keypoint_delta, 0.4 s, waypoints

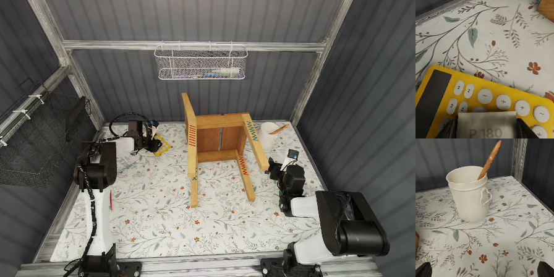R 330 681 505, 17 26 95, 98 7 -19, 93. L -264 775 696, 29 70 65, 89 5 -46, 55. Camera 805, 1 73 68, 100 -2 0

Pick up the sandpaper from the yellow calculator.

R500500500 L500483500495493511504491505
